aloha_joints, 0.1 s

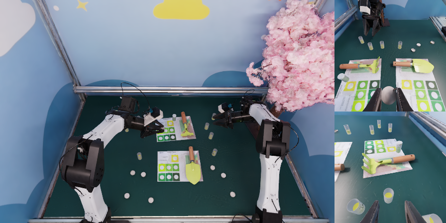R joints -6 145 119 -59 -65 -88, 505 -206 77, 13 90 -42, 99 -13 4, 37. L joints -11 105 77 -32 59 57, 375 82 178, 8 -89 -44, -100 -8 -1, 22. Camera -129 64 895, 65 -1 -76, 0 -100 1
[-0.193, 1.834, 1.351, -0.567, 1.033, 0.998, 0.23, -0.096, 2.523, 2.069, -1.035, -1.133, -1.537, 0.39]

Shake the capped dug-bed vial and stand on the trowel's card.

[-0.191, 1.836, 1.356, -0.571, 1.042, 1.001, 0.09, -0.095, 2.530, 2.079, -1.059, -1.134, -1.534, 0.40]
